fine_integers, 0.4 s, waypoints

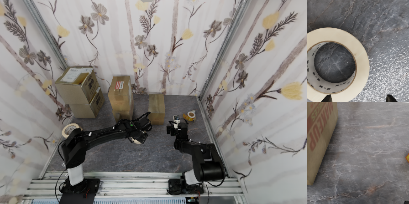R 380 -271 78, 87 9 -48, 14 -99 7, 95. L 272 -30 91, 29 -17 -94, -50 -87 0, 54. Camera -111 -86 883, 67 -2 -75, 0 -100 3
37978,-27142,7824,-26828,-2428,-15986,9500,27245,-2981,9059,29088,-7785,5059,5423

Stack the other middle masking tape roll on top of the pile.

37985,-27138,7839,-26823,-2428,-15991,9500,29137,-5050,2008,29068,-7811,5007,5522
